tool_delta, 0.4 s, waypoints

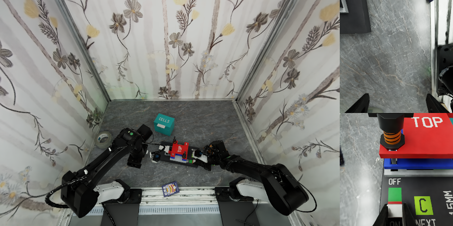R 161 861 309, -76 63 15, 20 0 98, 20. L -163 750 281, -2 100 -1, -20 -1 -98, 80. Camera 908, 0 78 63, 100 0 0

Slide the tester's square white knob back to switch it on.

R495498494500500500480 L500500500500500500499
